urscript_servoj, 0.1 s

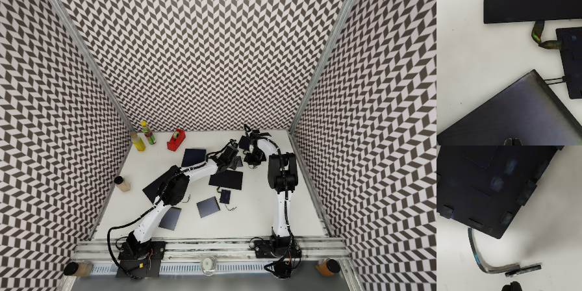R joints 6 127 102 -64 0 1, 428 -260 33, 0 -1 -100, 8 -100 1, 0. L joints -47 143 114 -17 -13 -12, 466 -134 36, 62 -34 -71, -48 -87 0, 0. Camera -112 -53 880, 64 1 -77, -1 -100 -2
servoj([0.1035, 2.2145, 1.7848, -1.1244, -0.0024, 0.0200]) # right
rq_move(255) # right
servoj([-0.8177, 2.4873, 1.9890, -0.3053, -0.2261, -0.2129]) # left
rq_move(255) # left

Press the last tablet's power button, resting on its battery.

servoj([0.1062, 2.2129, 1.7582, -1.1100, 0.0009, 0.0173]) # right
servoj([-0.8148, 2.5301, 1.9862, -0.3069, -0.2236, -0.2119]) # left
